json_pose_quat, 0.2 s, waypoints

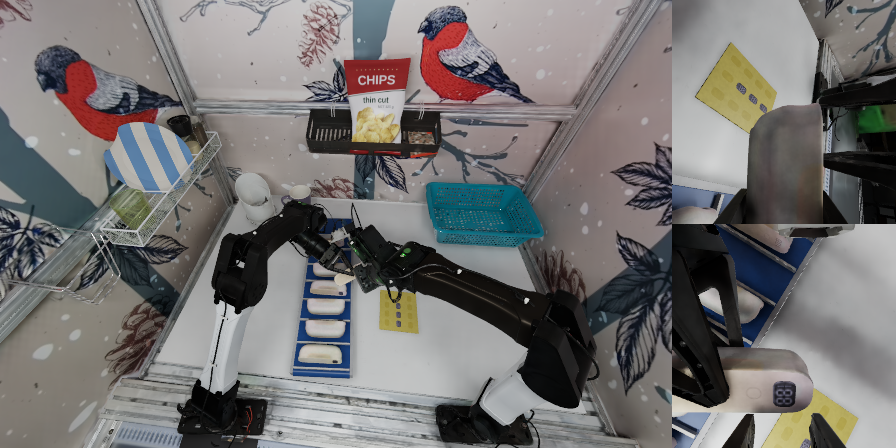R 310 -51 164, 53 14 -83, 46 -87 15, 32. L 327 3 138, -44 -79 -43, -55 -15 82, 38. Camera -102 9 802, 68 4 -73, 3 -100 -3
{"right": {"position": [0.310, -0.051, 0.164], "rotation": [0.005, 0.924, 0.251, 0.288], "gripper": 0.032}, "left": {"position": [0.327, 0.003, 0.138], "rotation": [0.532, 0.757, -0.379, -0.021], "gripper": 0.038}}

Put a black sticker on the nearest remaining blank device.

{"right": {"position": [0.304, -0.055, 0.176], "rotation": [0.005, 0.923, 0.246, 0.294]}, "left": {"rotation": [0.531, 0.757, -0.379, -0.022], "gripper": 0.026}}
